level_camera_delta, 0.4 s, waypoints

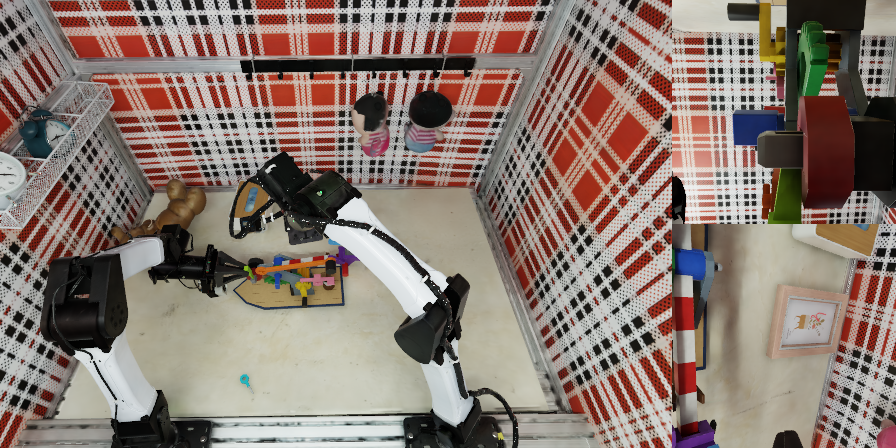R -83 579 492, -19 80 56, -16 -59 79, 0. L -227 731 463, 98 20 5, -6 1 100, 12. Camera 879, 0 77 64, 100 1 0

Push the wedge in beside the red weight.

R499535495486501495500 L500500500500500500488
